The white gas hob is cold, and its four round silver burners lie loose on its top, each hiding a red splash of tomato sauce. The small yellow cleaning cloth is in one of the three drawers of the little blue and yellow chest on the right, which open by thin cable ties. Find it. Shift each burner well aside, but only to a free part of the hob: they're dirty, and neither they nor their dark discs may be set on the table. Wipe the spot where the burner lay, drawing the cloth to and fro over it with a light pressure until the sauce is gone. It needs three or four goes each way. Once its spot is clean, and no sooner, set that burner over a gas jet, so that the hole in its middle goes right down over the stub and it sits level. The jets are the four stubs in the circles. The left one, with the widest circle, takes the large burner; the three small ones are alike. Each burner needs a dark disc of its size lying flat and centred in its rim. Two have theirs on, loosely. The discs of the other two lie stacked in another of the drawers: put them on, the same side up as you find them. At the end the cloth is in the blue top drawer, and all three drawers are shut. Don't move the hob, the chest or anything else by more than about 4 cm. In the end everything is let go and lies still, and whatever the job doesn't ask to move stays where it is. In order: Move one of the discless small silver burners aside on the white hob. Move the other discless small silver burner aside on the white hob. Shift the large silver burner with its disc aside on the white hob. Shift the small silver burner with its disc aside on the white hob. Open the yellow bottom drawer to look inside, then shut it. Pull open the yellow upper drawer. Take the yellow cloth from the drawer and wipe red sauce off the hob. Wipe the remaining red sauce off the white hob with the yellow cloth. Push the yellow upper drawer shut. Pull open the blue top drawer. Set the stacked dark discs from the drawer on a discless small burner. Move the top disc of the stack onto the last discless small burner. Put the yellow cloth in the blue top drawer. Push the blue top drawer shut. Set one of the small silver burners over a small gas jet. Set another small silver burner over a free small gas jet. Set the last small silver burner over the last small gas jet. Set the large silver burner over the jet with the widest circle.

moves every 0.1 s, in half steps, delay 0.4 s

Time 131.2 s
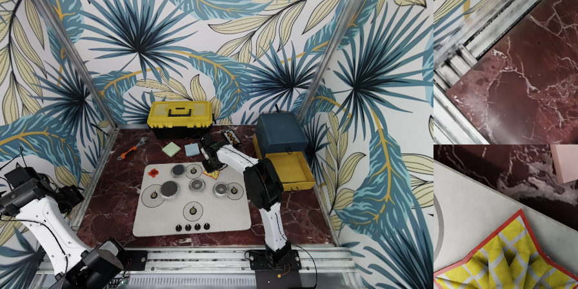C551 R500708378489597522586498551018 L371666311471592525567501574076

R505410497
R503406497
R527412483
R550416469
R575420455
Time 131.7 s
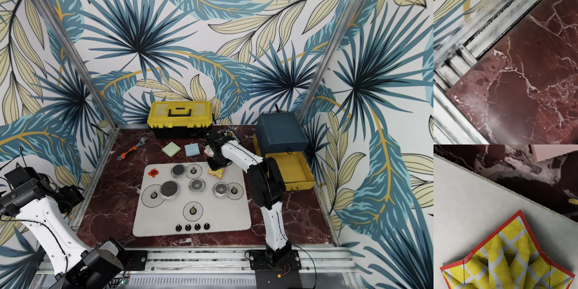C551 R505704378490598515587501550018 L371666311471592525567501574076

R590416449505496505500
R565426463508496506500
R530442480508494508500
R506458490506494507500
R498468490506492507500
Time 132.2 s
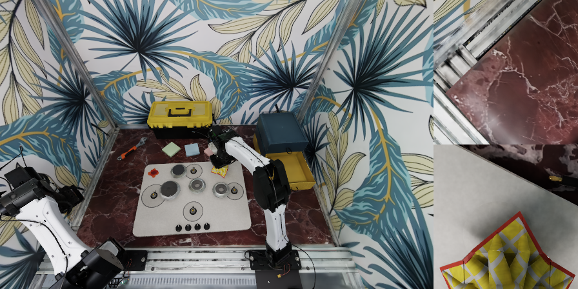C551 R511696375492599513586500550018 L371666311471592525567501574076

R496468491506494507500
R496468491506494507500
R496466493506496507500
R497470495506496507500
R497482497
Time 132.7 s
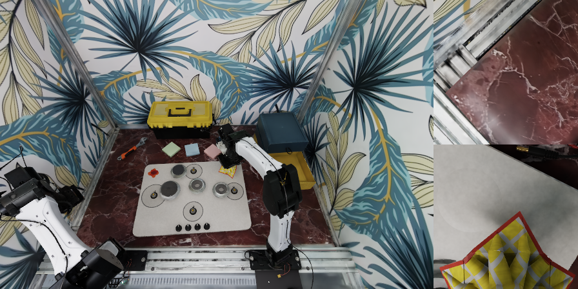C551 R519692372493599514587499549018 L371666311471592525567501574076

R497496497
R500506498
R500506500
R500506500
R500506500
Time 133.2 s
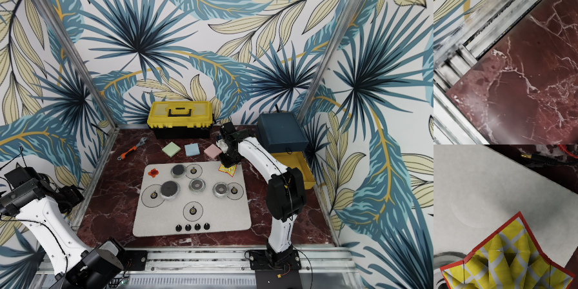C551 R518687371489598517586500552018 L371666311471592525567501574076

R500506500
R500506500
R500504502
R500504502
R500504502
R497506486498496500500
R493508471498490499500
R486510444500480500500
R478498427505470503500
R472488404508460506500
R466484395510452508500
R464492385510448508500
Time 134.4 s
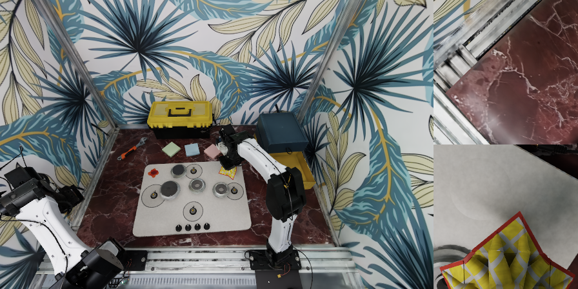C551 R519690368491599513585501553018 L371666311471592525567501574076

R463500382508446506500
R463504382506446507500
R463506383506446507500
R469522409506458507500
R475536434506470507500
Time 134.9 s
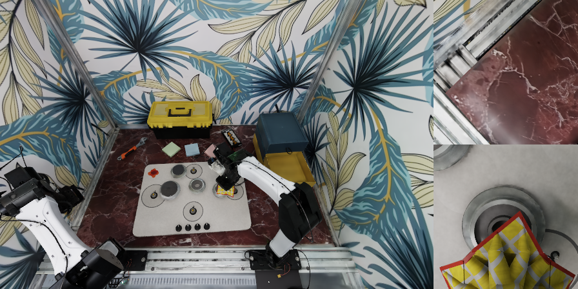C551 R514693345488599509567501575018 L371666311471592525567501574076

R483550473506484507500
R485556498506494509500
R482542511507498511500
R481530515506498509500
R481514515506498509500
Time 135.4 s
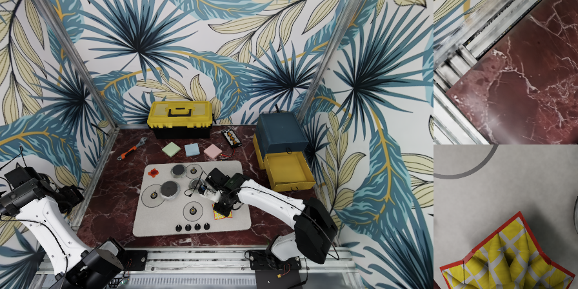C551 R509700324486599504541502591018 L371666311471592525567501574076

R484506512504498507500
R489502507
R493500506
R495500503
R497502503
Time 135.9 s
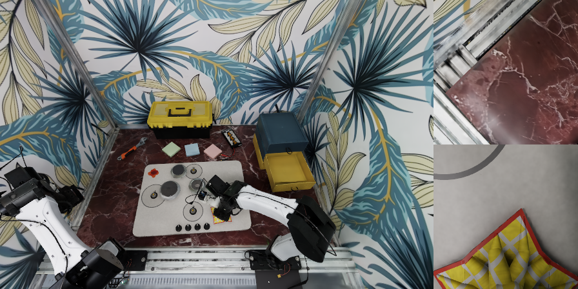C551 R508707323484599506539501592018 L371666311471592525567501574076

R497502503
hold
hold
hold
hold
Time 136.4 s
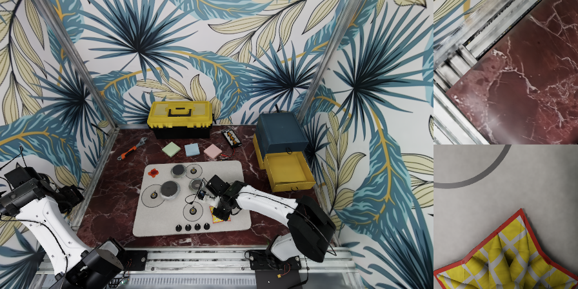C551 R507707324482598506539501592018 L371666311471592525567501574076

hold
R502500500500502500534 L516504500500506500494
R502500500500502500534 L533506502500514500494
R502500500500502500520 L563510503500526500488
L583516502500534500488
R500468500 L609522500498544499488
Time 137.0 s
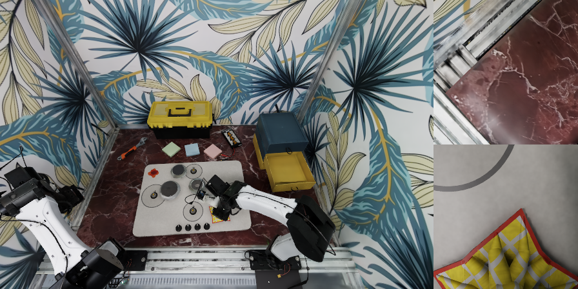C551 R506707324482598506538501592025 L371666311471592525567501574075

R500440500 L627526497495550497491
R502410501 L635528498493552498495
R505392505 L632530494494546499500
R542398502507518504500 L624532492492540502500
R577416495508534506500 L616530494495532503500
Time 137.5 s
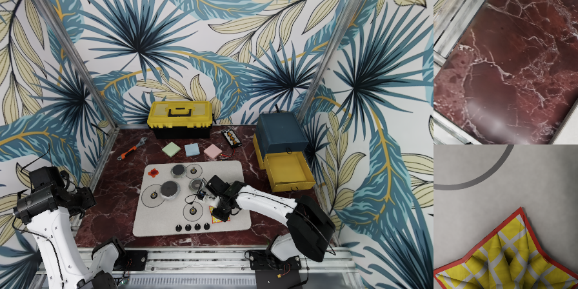C551 R507707324482598506538502592051 L387667314478591535585500553056

R618436494510554508500 L610526502497528505500
R639452495512564507500 L612528510499528504500
R648466492512570507500 L617526516501532504500
R647468495512570507500 L625524521504540501500
R643468496513570509500 L633522521506546499500
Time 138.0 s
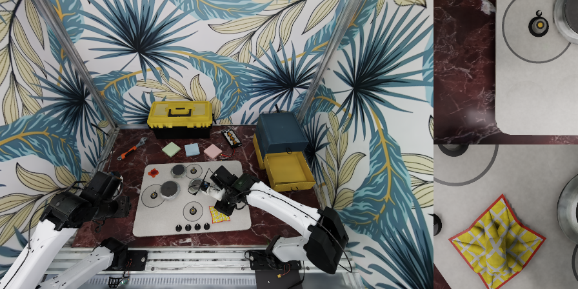C551 R512690325477597512546500589051 L419671314499592538600499503053

R641468496513568509500 L640518523507550496500
R635476496513564509500 L645514522507556494500
R625480496511558512500 L652508522506562492500
R624484502508548508500 L657506519506566490500
R624486511505540505500 L661508516504570491500
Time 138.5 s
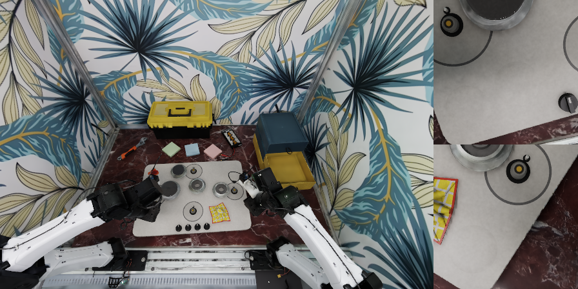C551 R542681325480592534583498556051 L444678315506594533596503472053

R608486519505528503500 L661510512502572491500
R592480529506518501500 L661508512502572493500
R568474533512510497500 L644508508502566493500
R560470533513508493500 L625506504502560493500
R537472526513504493500 L595504499501550494500
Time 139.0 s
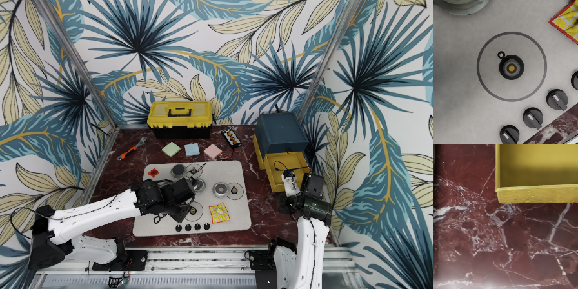C551 R574679323497590544600501506051 L472683318519594528579503438053

R521470519513500493500 L576502498501542496500
R510472514513498493500 L549500496501528496500
R505476513511498493500 L530500495500518498500
R505476511509498494500 L515500494500510498500
R505476511509498496500 L514498497500508498500
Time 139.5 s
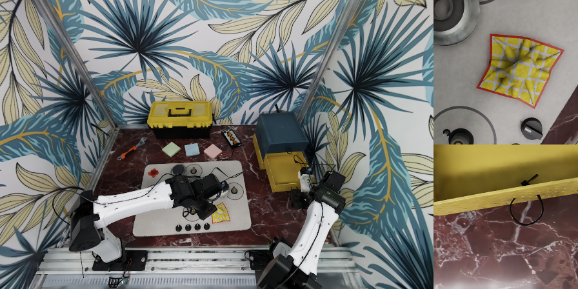C551 R586680326499590543600503495051 L497686320529594519553501415053

R504478509507498496500 L511500495
R501484506505498497500 L512500497
R500494502 L510502498
L508500498
hold
